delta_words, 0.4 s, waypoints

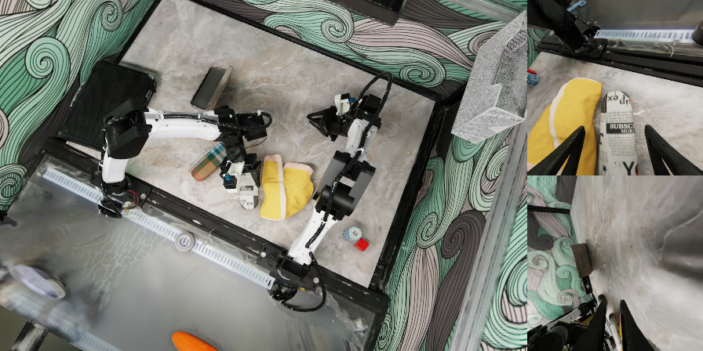R 153 941 425, -71 54 45, 45 84 -30, 18. L -60 944 209, 20 71 -68, -96 27 0, 75. Camera 1010, 0 97 24, 100 0 0

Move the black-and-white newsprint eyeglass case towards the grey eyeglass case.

R close 1 L right 4 down 36 away 1 tipaway 1 tipright 1 open 1
